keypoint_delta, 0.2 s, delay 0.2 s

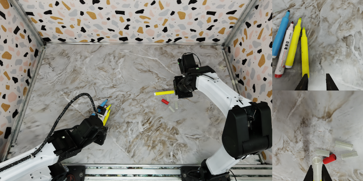R 203 735 393, -9 96 25, 13 26 -96, 14. L -144 755 217, 30 81 50, 92 -9 -39, 28. Camera 819, 0 88 47, 100 0 0

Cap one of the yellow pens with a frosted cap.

R622517514529516431517499456 L491504499480506510470497508
